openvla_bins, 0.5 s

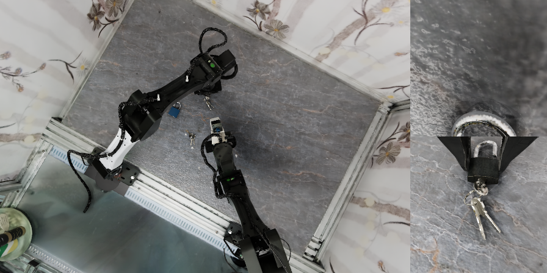R 34 -38 852, -20 -80 56, 97 -23 2, 0. L 6 -188 916, -1 6 100, 99 -13 2, 31. Camera 920, 1 -5 -100

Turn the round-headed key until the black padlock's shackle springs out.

128 128 128 128 128 128 0 128 129 128 129 128 129 143
